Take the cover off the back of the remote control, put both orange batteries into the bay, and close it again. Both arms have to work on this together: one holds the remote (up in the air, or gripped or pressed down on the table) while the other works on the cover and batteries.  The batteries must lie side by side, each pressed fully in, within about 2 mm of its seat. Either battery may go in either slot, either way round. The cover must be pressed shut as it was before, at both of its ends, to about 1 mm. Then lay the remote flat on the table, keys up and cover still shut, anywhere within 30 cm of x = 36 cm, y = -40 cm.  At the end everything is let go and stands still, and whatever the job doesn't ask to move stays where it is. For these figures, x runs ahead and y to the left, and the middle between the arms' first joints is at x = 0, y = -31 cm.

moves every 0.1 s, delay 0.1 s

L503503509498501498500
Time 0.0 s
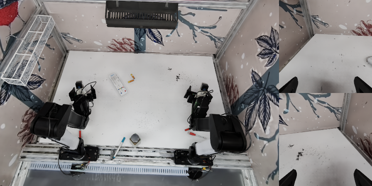C561 R590706372528522594596501471091 L418709375474521594597508525092

L507506518496502497500
L516511538491503493500
L524514554487505489500
L531518562482505485500
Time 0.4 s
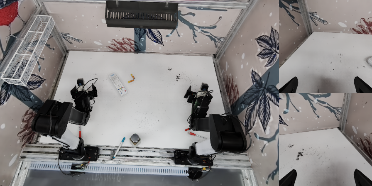C561 R590706372528522594596501471091 L421711382475526593597507524092

L534526559478505483500
L539533553472505481494
L543537548467504480494
L550534540461501478494
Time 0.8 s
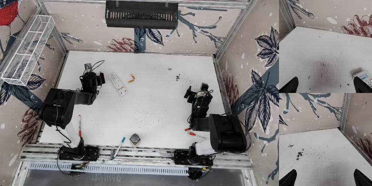C561 R590706372528522594596501471091 L432713404485544589598496519089

L555530533456499476500
L560524507446493474495
L562520481437487474500
L552516445433482478495
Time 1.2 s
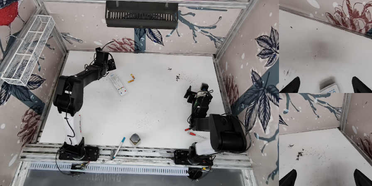C561 R590706372528522594596501471091 L451713422498571570596481522084

L546510421431479482500
L531515420441481488500
L518520425453485493500
L505525437465489497500
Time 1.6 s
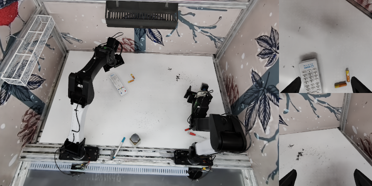C561 R590706372528522594596501471091 L464713415505594535589480541081

L497526453476493500500
L495521471485496500500
L496517481489497500500
L497512485492498500500
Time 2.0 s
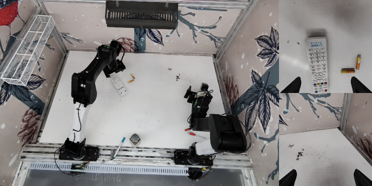C561 R590706372528522594596501471091 L465718405504599516586489549081

L497508489494498500500
L497508489494499500500
L498506490494499500500
L498506491495499500500
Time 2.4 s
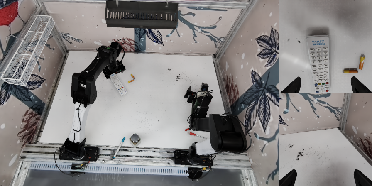C561 R590706372528522594596501471091 L465719404503599515586490550081

L498505491495499500500
L498506491495499500500
L498506491495499500500
L498506491495499500500
L498506491495499500500
L498506491494499500500
L498505491495499500500
L498505492495499500500
L498504494496499500500
L497504494496499500500
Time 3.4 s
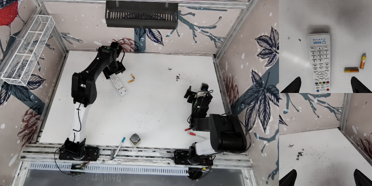C561 R590706372528522594596501471091 L465719403504599513586490551081

L497504495497499500500
L498504495497500500500
L497504495497500500500
L497503495497500501500
L497503495497500501500
L497503495497500501500
L497503495497500500500
L497503495497499500500
L497503496
L498503496
L498503496
L498506497497499501500
L499509498497499501500
L499510498497499501500
L500511499497498500500
L500510500497498500500
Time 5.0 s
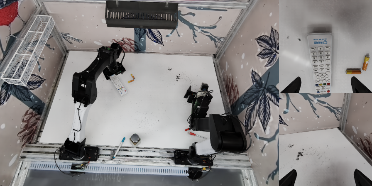C561 R590706372528522594596501471091 L465722402503599511585491551081

L500509501
L501509502
L501507503499498500500
L502504504
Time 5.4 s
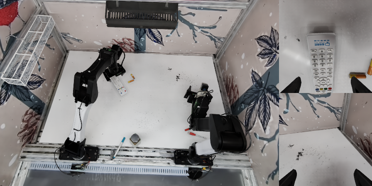C561 R590706372528522594596501471091 L465725402502600509585493552081

L501505504499498500500
L501506503
L501507502
L500507500498499500500
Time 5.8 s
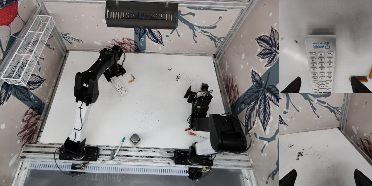C561 R590706372528522594596501471091 L465727402502600508584494554081

L500509499
L500511498497500501500
L500511498
L500511498497500501500
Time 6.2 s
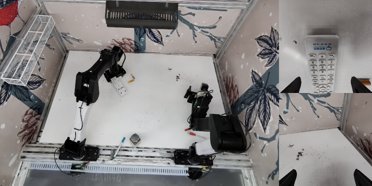C561 R590706372528522594596501471091 L465729402502600506584496554081

L500510498497500501500
L500512497496500501500
L500511498
L500507499
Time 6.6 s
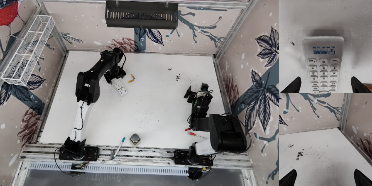C561 R590706372528522594596501471091 L464733401501600503584498554081

L500506499498500500500
L500508498
L500510497497500501500
L500511497497500501500
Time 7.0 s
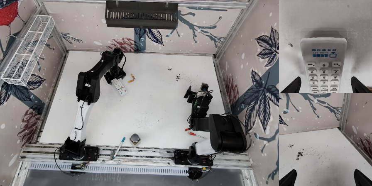C561 R590706372528522594596501471091 L464734401500600503584498554081

L500512496496500501500
L500511497497500501500
L500510497497500501500
L500500500500500500500
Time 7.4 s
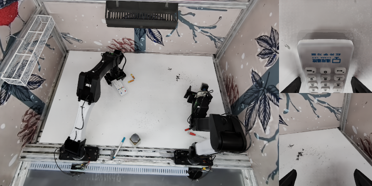C561 R590706372528522594596501471091 L464737401500600501584500554081

hold
L500499500
hold
L500500500500500500460
L500500500500500500460
L500500499500500500466
L500500499499500500481
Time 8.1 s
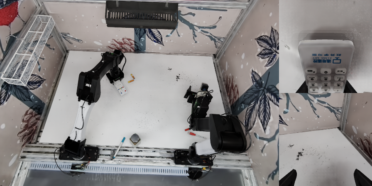C561 R590706372528522594596501471091 L464737401500600501584500554049

L500500499499500500481
L500500499499500500481
R491498502502498506500 L500491501502500500490
R482497504503496513500 L501481502504500499490
R463493506505492527500 L504461507509500496490
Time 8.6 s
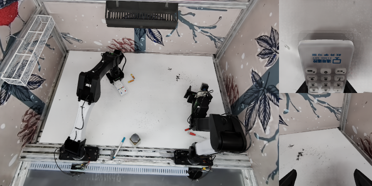C561 R590706372527522594596503472091 L464737401500600501584500554049

R447489509507488539500 L508441512514499493490
R436482508507486548500 L526439525520497483490
R432475508507486553500 L544444536524495472490
R431472504503486556500 L559458540524495463490
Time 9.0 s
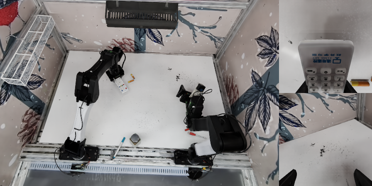C561 R574707374508524597592535484091 L467728404507599509583489555049

R431472501500486557500 L568470540522496458490
R432472495495486557500 L573467537521499454490
R432472491492485557500 L575454537522502451490
R433470486488485556500 L576436530524507449490
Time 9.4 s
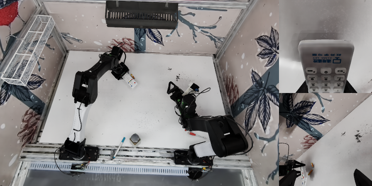C561 R552702374482521596563577495091 L482729411539590522569456558049

R434469483485484555500 L574422524525511448490
R436469480482484552500 L568412509525517448490
R438469479480484550500 L562403498525521449490
R452475492484489537500 L552399481525527452490
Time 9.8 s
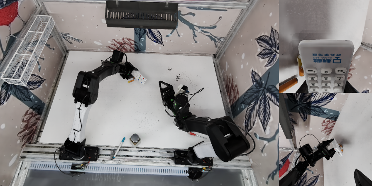C561 R531697368457517588518598490091 L499725413573563526545427551049

R465480505490494524500 L544396469526531454490
R479486513495498513500 L533404465525529462490
R486492513498499507500 L523414466524526470490
R491491507500499505500 L515428475521519480490
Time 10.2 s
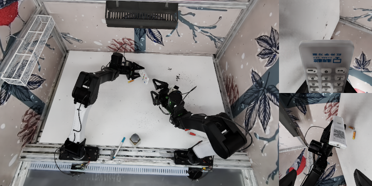C561 R521693368447515584496598480091 L509714408593532516523411540049

R494489505502500504500 L510438483518513486490
R495486504503500503500 L506446489516509491490
R495485504503500503500 L505453491514506493490
R495485504503499503500 L504457492513505494490
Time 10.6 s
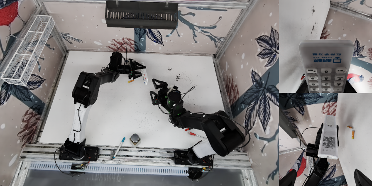C561 R520695369447517583494597477091 L512706403598518507515406532049

R495486504503499503500 L504459492513505494490
R495486504504499502500 L504460492512504495490
R495486504504500502500 L504460493512504495490
R495486504504500502500 L504460493512504495490
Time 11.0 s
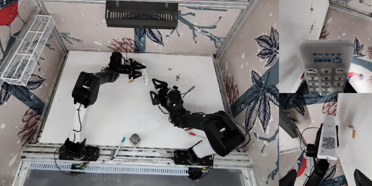C561 R520695369447516583494597477091 L512705403598517506514406531049

R495486504504500502500 L504460493512504495490
R495486504504499502500 L504460493512504495490
R495486504504499502500 L504460493512504495490
R496488503503499502500 L504460493512504495490
R497490502503500501500 L504461493512504495490
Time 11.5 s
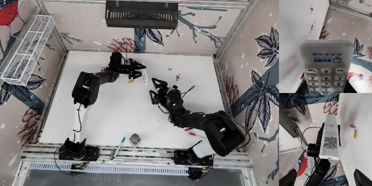C561 R520694370447515583493597478091 L512705403598517506514406531049

R497491502 L504463494511504496490
R497491502 L502473496509503497490
R498491502 L501486498505502498490
R498491503 L501491500504501498490
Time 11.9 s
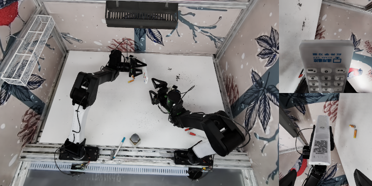C561 R519694370446515583493597478091 L513697402599513504512404524049

R498491503 L501492500504501499490
R498491503 L501492500504501499490
R498491503 L501493500504501499490
R498491503 L501493500504501499490
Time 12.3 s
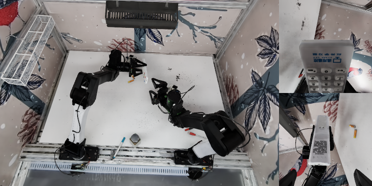C561 R519693370446515583493597478091 L513697401599513504511404524049

R498492502 L501493500504501499490
R499494501 L501493500504500499490
R499496500 L501493500504500499490
R499497500 L501493501504500499490
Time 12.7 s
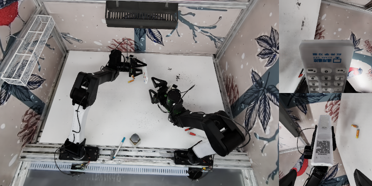C561 R519692370446514583492597479091 L513697401599513504511403524049

R500497500 L501494500503500499490
R500497500 L500494500
R500497500 L500494500
R500497500 L501495500
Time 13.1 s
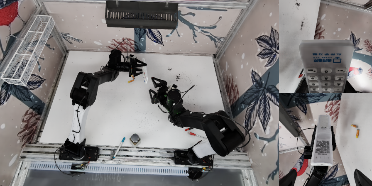C561 R519692370446514583492597479091 L513697402599512504511403523049

R500497500 L501495500
R497496504500500501500 L501495500
R495496507 L500495500
R490496514498499501500 L500495500
R487499517496499501500 L500495500
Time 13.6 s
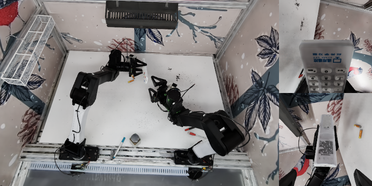C561 R518690372446512583491598481091 L513696402599512504511403522049

R486505518495500500500 L500496500
R488510516494500499500 L500496500
R489514514494500499500 L500496500
R489514513494500499500 L500496500
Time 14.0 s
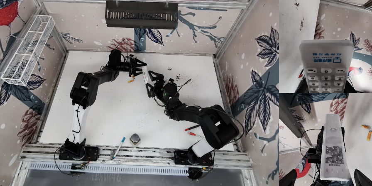C561 R514688378446511584490598481091 L513696402599512504511403522049

R491512510495500499500 L500496500
R493511507496499499500 L500496500
R496510503496499499500 L500496500
R498510501496500499500 L500497500
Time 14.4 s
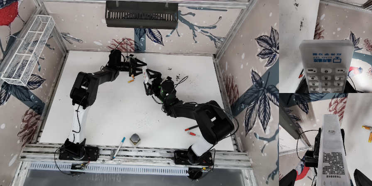C561 R512689382446512583491598480091 L513696402599512504510403521049

R499508500496500500460 L500497500
R500508500496500500460 L500497500
R499507500496500500460 L500497500
R500502500498500501474
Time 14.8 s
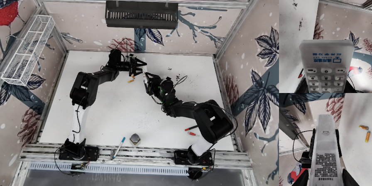C561 R511691382446514583492597478050 L513695402599511504510403521049

R500501500498500501478
R500501500498500501478
R500501501498500501478
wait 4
L500501500501500500537
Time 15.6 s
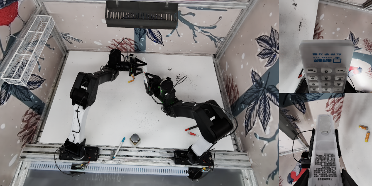C561 R511691382446515583492597478049 L513695402599511504510403521049

L500501500501500500537
L501500500500500500528
hold
hold
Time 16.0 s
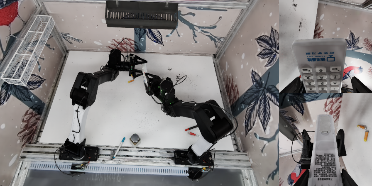C561 R511692382446516582491596475049 L513695402599511504510403520083

hold
L494500499
L487499499
R505499500 L472496497
R510499501 L458493496
R505509492508496486490 L447485497
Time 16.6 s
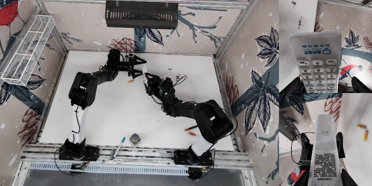C561 R511692382446516582491596475049 L510694400599511503510402519083

R500519483514493473490 L445478497
R489529469521488458490 L458481495497501501500
R481535461525485449490 L471488492496503501500
R478536457529482443490 L486501493494503501500
